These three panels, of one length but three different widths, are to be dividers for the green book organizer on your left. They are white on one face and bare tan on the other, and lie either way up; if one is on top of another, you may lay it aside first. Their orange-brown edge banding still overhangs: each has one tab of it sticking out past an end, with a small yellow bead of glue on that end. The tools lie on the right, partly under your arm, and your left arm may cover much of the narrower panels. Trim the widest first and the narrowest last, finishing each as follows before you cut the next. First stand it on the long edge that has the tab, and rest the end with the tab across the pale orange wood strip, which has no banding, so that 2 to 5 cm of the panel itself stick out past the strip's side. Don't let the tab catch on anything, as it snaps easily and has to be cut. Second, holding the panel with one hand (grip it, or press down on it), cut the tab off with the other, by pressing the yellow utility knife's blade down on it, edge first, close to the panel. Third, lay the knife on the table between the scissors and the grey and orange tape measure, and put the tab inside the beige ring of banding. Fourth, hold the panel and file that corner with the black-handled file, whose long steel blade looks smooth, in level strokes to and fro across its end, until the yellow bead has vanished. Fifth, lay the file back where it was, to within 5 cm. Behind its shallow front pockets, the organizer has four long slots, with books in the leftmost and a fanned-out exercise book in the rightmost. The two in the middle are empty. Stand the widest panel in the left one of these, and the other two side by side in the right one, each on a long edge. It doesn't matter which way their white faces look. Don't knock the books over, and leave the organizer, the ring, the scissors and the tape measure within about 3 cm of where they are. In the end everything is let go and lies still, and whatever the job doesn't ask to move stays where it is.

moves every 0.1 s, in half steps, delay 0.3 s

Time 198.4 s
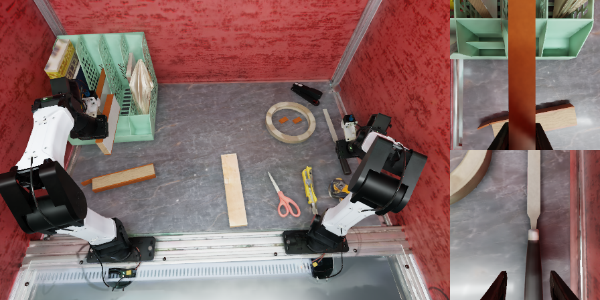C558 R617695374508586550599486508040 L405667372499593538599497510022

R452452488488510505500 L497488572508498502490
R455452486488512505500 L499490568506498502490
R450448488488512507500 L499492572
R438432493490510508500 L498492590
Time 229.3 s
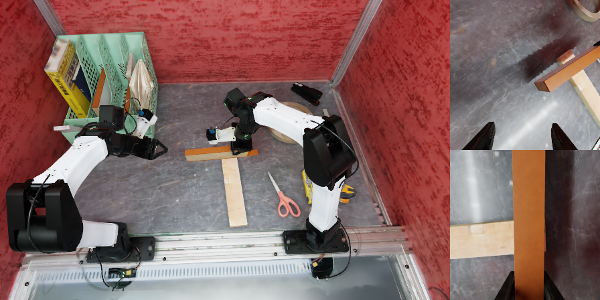C558 R515687365477597503495496600022 L452677363556574537580462454055

R498500494
R498500494
R498500496
hold
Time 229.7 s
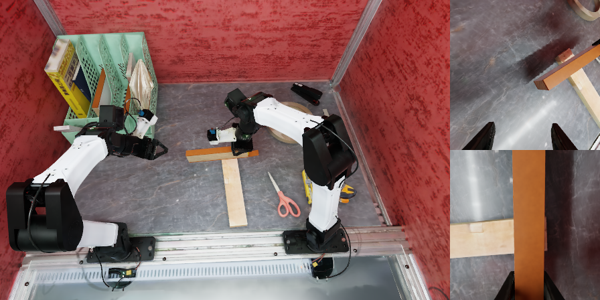C558 R516688365477597502495497600022 L452677363557574536580461454055

hold
hold
hold
R500510500
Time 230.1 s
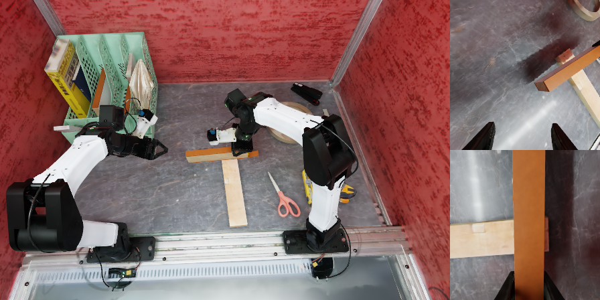C558 R516688364477597501495498600022 L452677363557574536580461454055

R500522500
R500530502
R498528506504498500490
R494522510
R491512512
R493510514
R493514512
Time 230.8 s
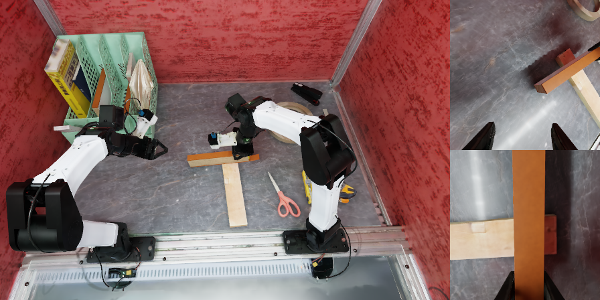C558 R517692363478598499495500600022 L452677363557574536580461454055

R496518510
R496520508
R496512510
R496506510
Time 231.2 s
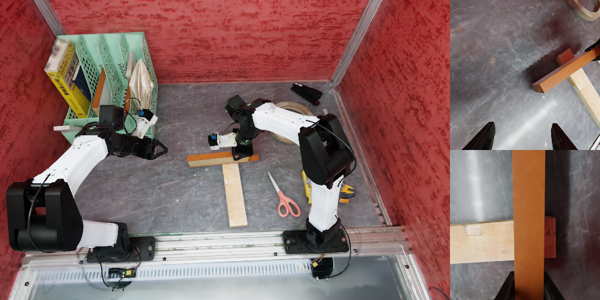C558 R516694363477597500495499600022 L452676363557574536580461454055

R496502510
R498502508
R498502508
R498502508
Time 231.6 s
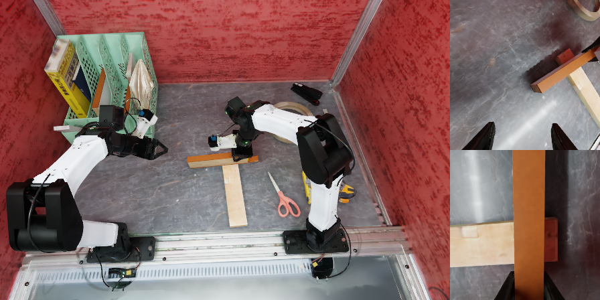C558 R516696364477597500495499600022 L452676363557574536580462454055

R498502506
R500502506
R500500504
hold
hold
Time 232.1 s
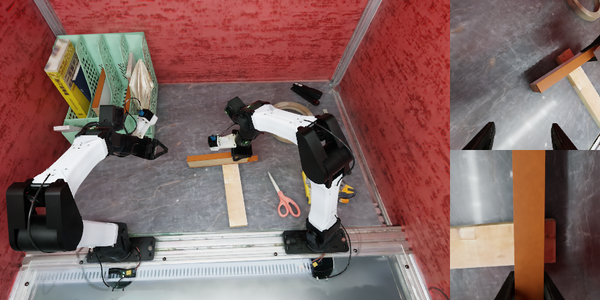C558 R516696364477597501494498600022 L452676363557574537580462454055

hold
R502500502500500498540
R502500502500500498540
R502500502500500498536
R502500500500500498507
hold
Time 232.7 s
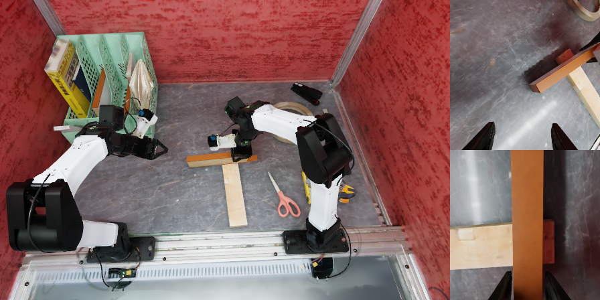C558 R516696364476597501494497600044 L452676363557574537580462454055

hold
hold
hold
R506476500
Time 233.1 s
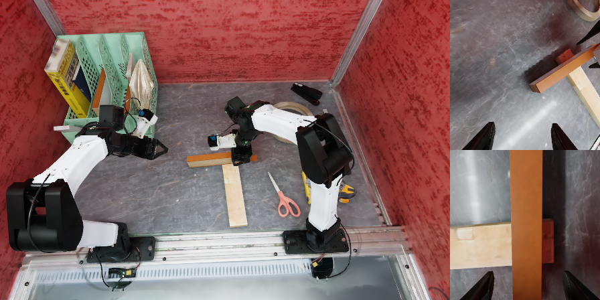C558 R516696365477597502494497600066 L452676363557574537580462454055

R510452500
R514432501
R518418497
R524404491500504500484 L512504501504514504500
R527392485500508500484 L524508501508528510500
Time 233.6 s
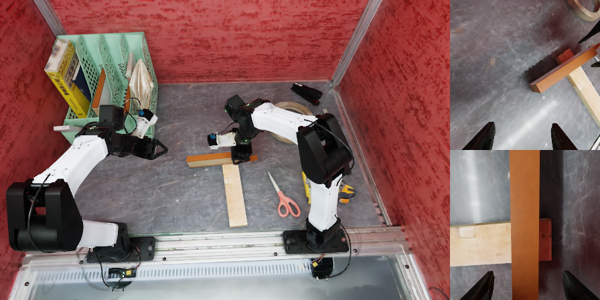C558 R516694365477597501494497600066 L452676363557574537580462454055

R523412483502508502491 L524510501508528510500
R537438474502520502500 L532520495505534512500
R556466466500534500500 L534526491505540516500
R570482463500548500500 L540528492507548518500
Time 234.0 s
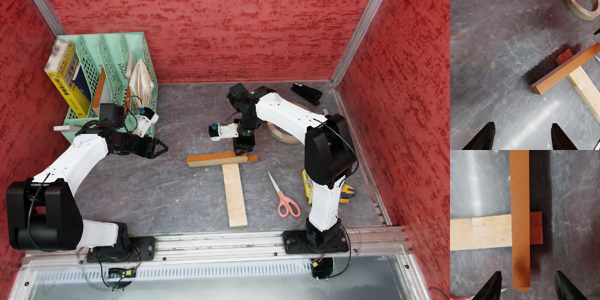C558 R517682366477597502495496600050 L453675364557574537578465448055

R574488465502554502500 L540528492509550518500
R571490469506558504500 L538530490509552518500
R567490475508558506500 L539530488509552518500
R565492479510560506500 L539530488509554518500
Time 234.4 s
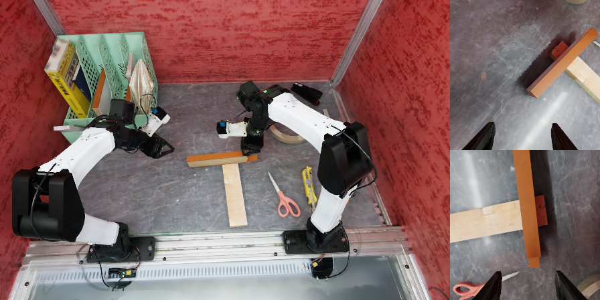C558 R525678362478598505509497600050 L459676365558575531569474433055

R565494481510560506500 L539530486509554518500
R565498481510560506500 L537530486507554516500
R565500481510558506500 L537532484507554516500
R565502481512558507500 L537532482505556516500
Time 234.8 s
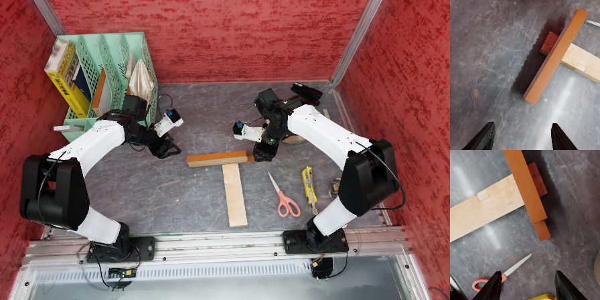C558 R537677356480597512535496593050 L466678366558578522552485416055

R565502479512558507500 L537534480505556516500
R565504479512558509500 L533546479503552514500
R565506481512560509500 L527558479503546512500
R565508481512558507500 L513552477498532510500
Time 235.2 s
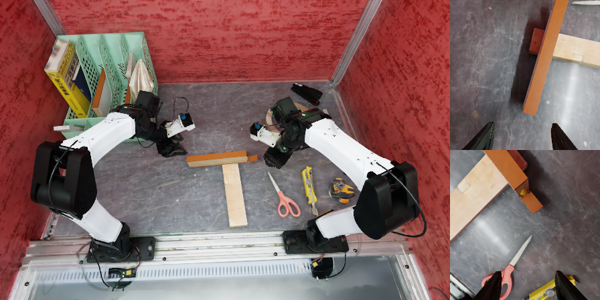C558 R548678352483597520560494580050 L473679367557581514529496405055

R565508481512558507500 L507538480496520508500
R565508479512558507500 L503524484496512504500
R567508479512558507500 L503520484494508504500
R567510479512556507500 L503520484492506502500
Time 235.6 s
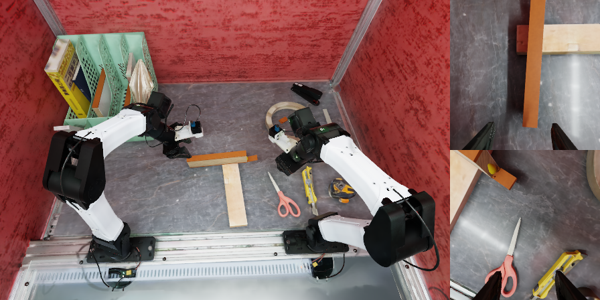C558 R558680347488595527580493560050 L477684366555583507511501401055

R567512479512556507500 L503518484492506502500
R567514477512556507500 L503518484492504502500
R565514475514554507500 L501512486492504502500
R561520477512550507500 L501508488494502502500
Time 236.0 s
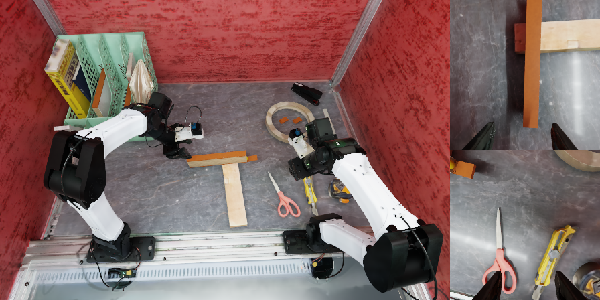C558 R569681343494594534593493535050 L477685366555584506508502400055

R555526480512546507500 L498504492
R536522490508532504500 L500500496
R518528499508518502500
R508530506510510502500
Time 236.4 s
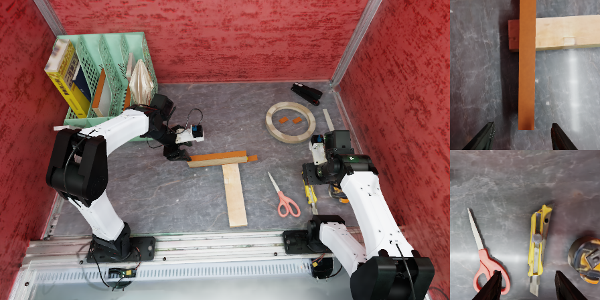C558 R580683339502592539600495508050 L478687365554584503506499400055

R506534508510508502500
R504528510510506500500
R503520514512506501500
R503516514512506501500
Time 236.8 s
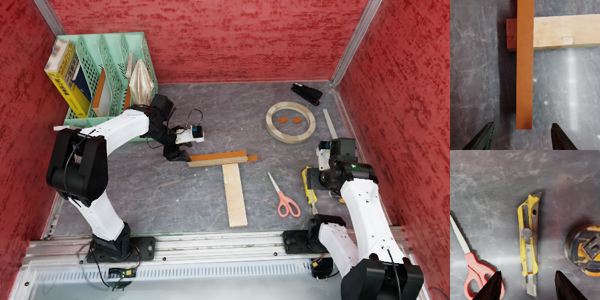C558 R584688336505593538600496498050 L477687364554584502506498400055

R503516512510506500500
R504516510510506500500
R504516510510506500500
R504514510510504500500
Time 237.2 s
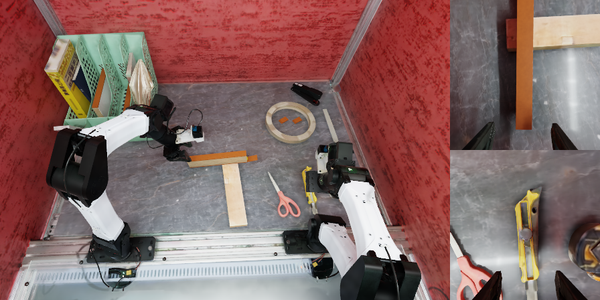C558 R584692336505592538600496497050 L477687364554584502506498400055

R504508510510504500500
R504502510510504500500
R502500510510504500500
R502500508508504500500
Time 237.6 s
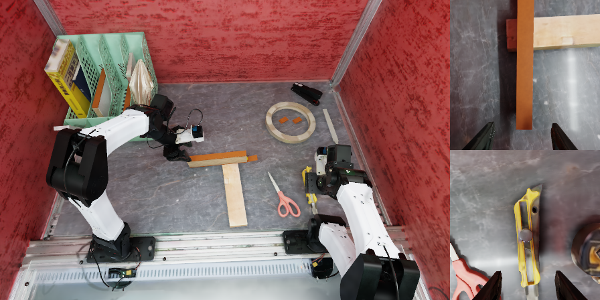C558 R584695336505592538600496496050 L478687364554584502506499400055

R502502508508504500500
R502500506506502500500
R502500504
hold
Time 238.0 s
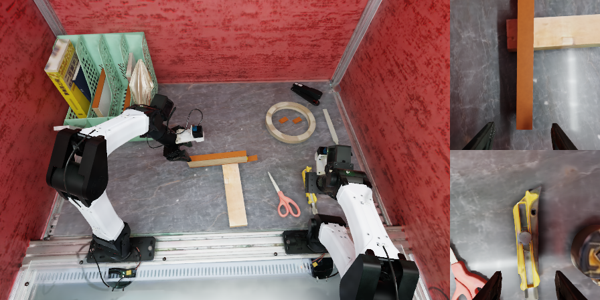C558 R584695337506592540600496495050 L478687364554584502506499400055

hold
hold
hold
R498524500 L512518501
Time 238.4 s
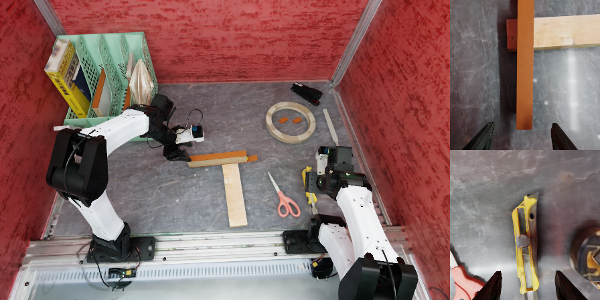C558 R585694338506590543600496494050 L478687364554584502506499400055

R500540500 L522534499
R500542500 L522538499
R500534506 L518544497
R501526512 L512540499
R501524512 L512538501
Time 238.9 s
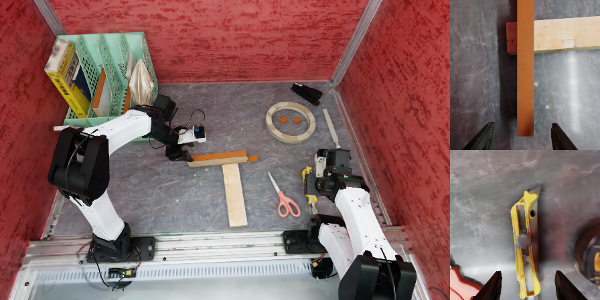C558 R585699337506591541600496494050 L480688364554584502505499400055

R500522510 L510534498
R502516510 L506532498
R502510510 L500526498
R500510508 L500526498
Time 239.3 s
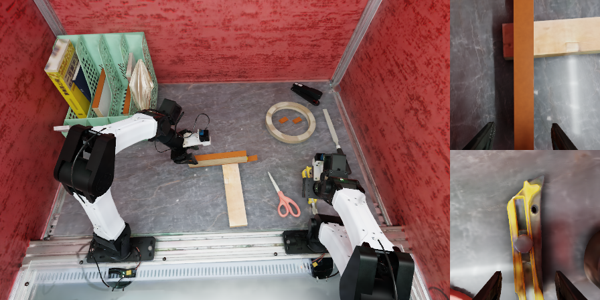C558 R585704337506591541600496494050 L483693364555584501504499400055

R500512506 L500528498
R500516502 L502532496
R500514502 L498532494
R500508504 L496526494
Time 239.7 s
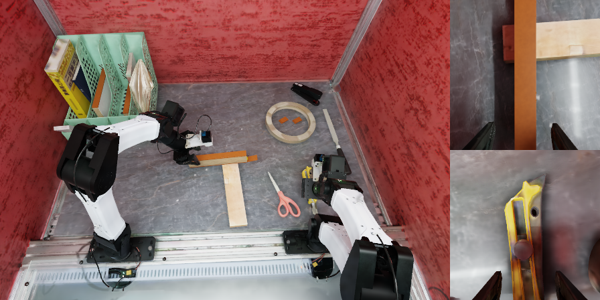C558 R585706337506590542600496494050 L485694365555583502505499400055

R500502504 L492520496
L492518498
L490518496
L490518496
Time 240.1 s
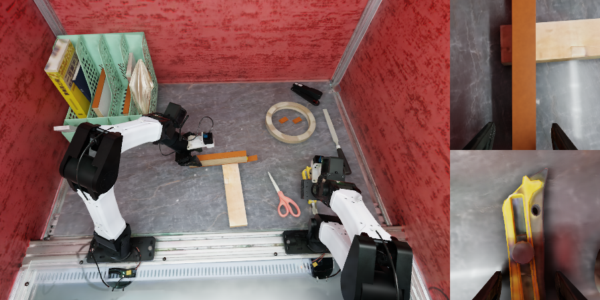C558 R585709338506590542600496494050 L486696365555583502505499400055

L490516496
L494510500
L496504502
hold
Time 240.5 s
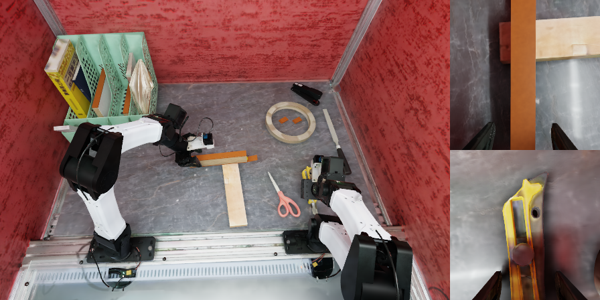C558 R585708338506590543600496494050 L486698364555584502505499400055

hold
hold
hold
R500500500500502500460 L500500498500500498460
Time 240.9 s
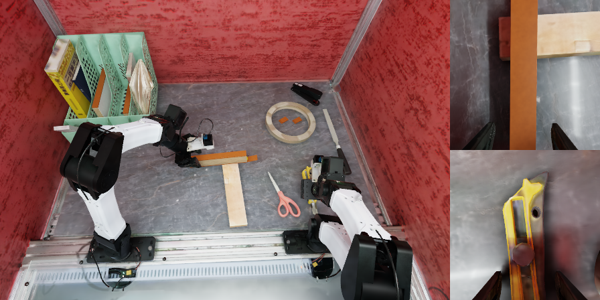C558 R585708338506590543600496494050 L485698364554584502506499400055

R500500500500502500460 L500500498500500498460
R500500500500502500467 L502498498500500498464
R500500500500502500466 L502498498500500498479
R500500500500502500466 L502498498500500498479
L500498500500500498479
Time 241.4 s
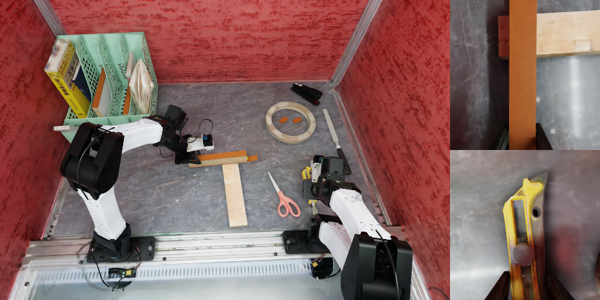C558 R585709338506590543600496494034 L485699364554584502506499400022

R502470500
R500440500
R500412498 L502498498
R500422504
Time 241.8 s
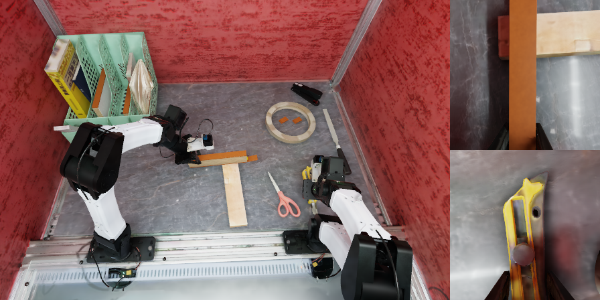C558 R585708338506590542600497493034 L485699364554584502506499400022

R496422504502500502490
R490426500498500506490
R490428502500500506490
R479432519509500516490
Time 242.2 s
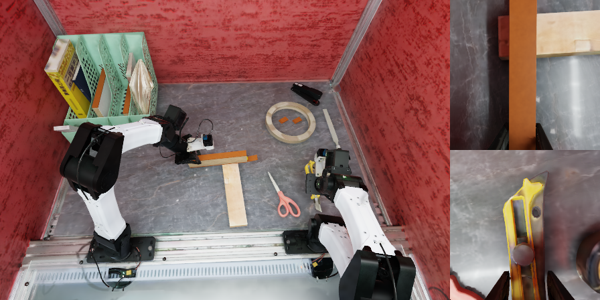C558 R585698339506590544600497493034 L485699364554584502506499400022

R463446526513500525490
R448458540520502535490
R438460553526504541490
R431460565532504547490
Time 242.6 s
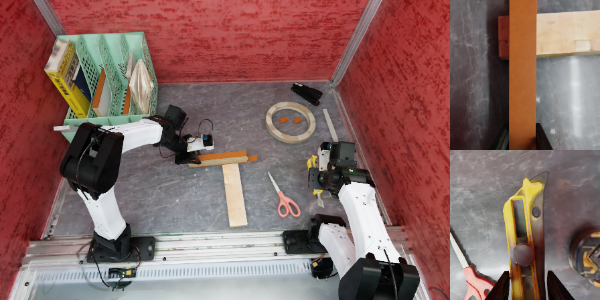C558 R584690339503590544600501492034 L485699364554584503506499400022

R429462573534502550490
R429468573534502552490
R427468575532500551490
R425462577532496553490
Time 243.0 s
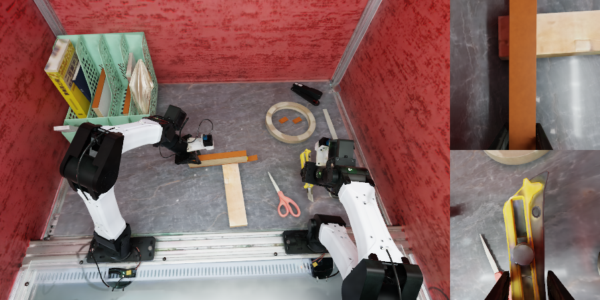C558 R576687344488585551597520489034 L485699364554584503506499400022

R422456581534494554490
R422452583534492556490
R420448583532488555490
R420440583532486557490
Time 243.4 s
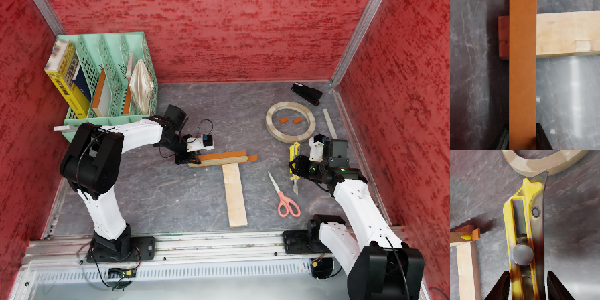C558 R567688352470576558590543490034 L485699364554584503506499400022

R418436584532482557490
R416434580532478555490
R416432578530476555490
R415428576530472553490
